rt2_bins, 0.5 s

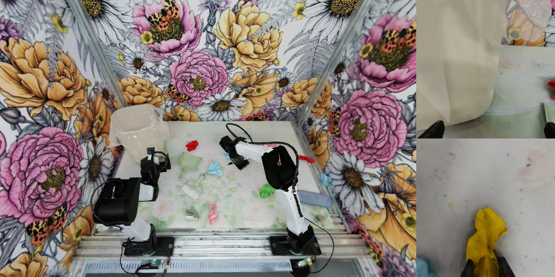R 405 -137 14, 22 -36 -90, -86 -50 -1, 23. L 395 319 113, 96 6 -27, 6 -100 2, 94. Camera -128 56 880, 64 0 -77, 0 -100 -1

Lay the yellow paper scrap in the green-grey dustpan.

0 127 132 171 128 128 128 255 128 128 128 128 128 128 0
